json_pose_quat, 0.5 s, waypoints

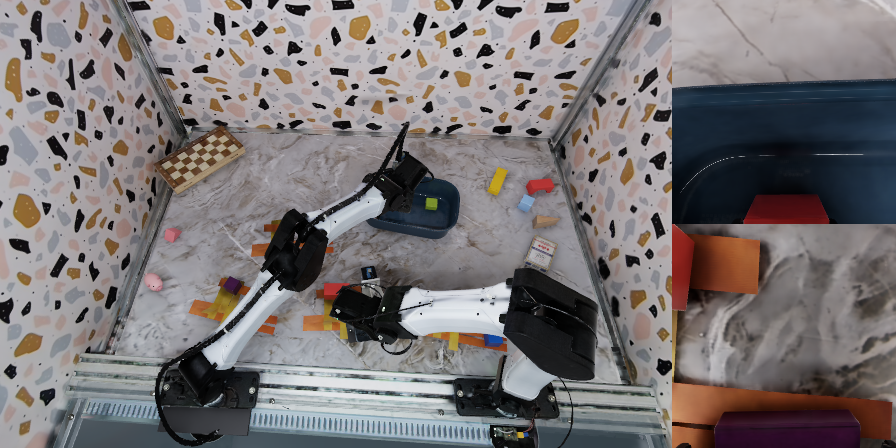R 153 -39 25, 34 5 -94, 19 -98 2, 80. L 500 -98 30, 62 -12 -78, -21 -98 -2, 30. Camera -143 18 893, 54 3 -84, 3 -100 -2
{"right": {"position": [0.153, -0.039, 0.025], "rotation": [0.008, -0.980, -0.096, -0.175], "gripper": 0.080}, "left": {"position": [0.500, -0.098, 0.030], "rotation": [0.026, 0.938, -0.101, 0.331], "gripper": 0.030}}

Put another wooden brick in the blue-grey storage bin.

{"right": {"position": [0.151, -0.042, 0.019], "rotation": [0.010, -0.981, -0.101, -0.167]}, "left": {"position": [0.502, -0.097, 0.029], "rotation": [0.029, 0.938, -0.105, 0.330], "gripper": 0.019}}
